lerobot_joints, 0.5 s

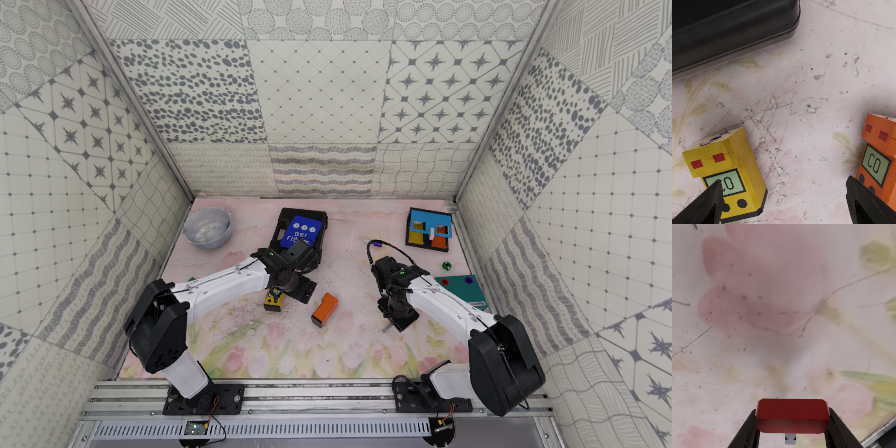R joints 27 79 49 -62 5 81, 187 -224 62, 0 -8 -100, -81 -58 5, 45. L joints -44 97 71 -49 -11 -16, 280 78 90, 28 -5 -96, -43 -90 -8, 87. Camera -106 -40 878, 63 -1 -78, -1 -100 1
{"right_j1.pos": 27.3, "right_j2.pos": 78.7, "right_j3.pos": 48.9, "right_j4.pos": -61.5, "right_j5.pos": 4.9, "right_j6.pos": 81.1, "right_grip.pos": 48, "left_j1.pos": -43.7, "left_j2.pos": 97.4, "left_j3.pos": 71.2, "left_j4.pos": -49.4, "left_j5.pos": -10.5, "left_j6.pos": -16.2, "left_grip.pos": 94}

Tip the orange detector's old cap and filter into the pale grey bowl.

{"right_j1.pos": 23.7, "right_j2.pos": 82.0, "right_j3.pos": 51.7, "right_j4.pos": -59.5, "right_j5.pos": 32.8, "right_j6.pos": 83.1, "right_grip.pos": 37, "left_j1.pos": -51.9, "left_j2.pos": 114.8, "left_j3.pos": 95.9, "left_j4.pos": -72.3, "left_j5.pos": -2.8, "left_j6.pos": -18.3, "left_grip.pos": 90}
